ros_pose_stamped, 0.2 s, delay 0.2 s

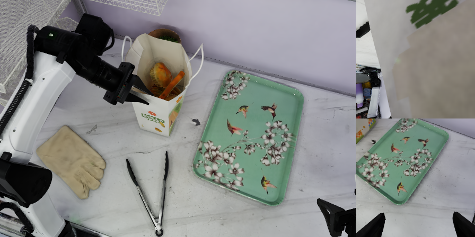R 301 -339 215, 59 35 -73, 51 -86 -1, 92. L 396 168 254, 10 -74 -67, 92 -18 34, 16. Camera 144 6 789, 38 12 -92, 30 -95 0
right_pose: {position: {x: 0.3006, y: -0.3394, z: 0.2152}, orientation: {x: -0.897, y: -0.243, z: -0.355, w: 0.100}}
right_gripper: {position: 0.0920}
left_pose: {position: {x: 0.3961, y: 0.1682, z: 0.2540}, orientation: {x: 0.744, y: 0.529, z: -0.188, w: 0.361}}
left_gripper: {position: 0.0162}

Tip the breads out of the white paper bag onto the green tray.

right_pose: {position: {x: 0.3006, y: -0.3394, z: 0.2152}, orientation: {x: -0.897, y: -0.243, z: -0.356, w: 0.101}}
left_pose: {position: {x: 0.3499, y: 0.1754, z: 0.2388}, orientation: {x: 0.746, y: 0.532, z: -0.195, w: 0.348}}
left_gripper: {position: 0.0033}
